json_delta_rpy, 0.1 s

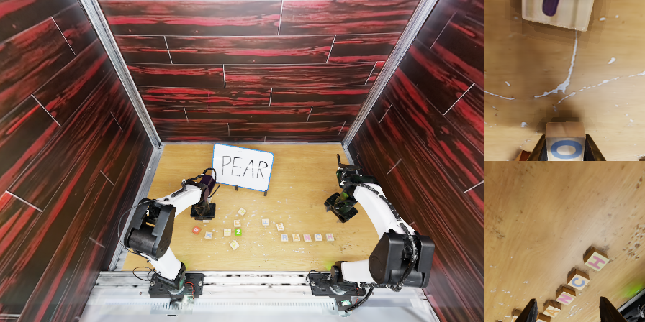R 228 -322 115, -1 0 -100, -84 -55 1, 51. L 254 221 22, -2 0 -100, 1 -100 0, 28. Camera -112 55 891, 63 0 -78, 0 -100 0

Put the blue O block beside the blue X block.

{"right": {"grip": 0.55}, "left": {"grip": 0.00}}
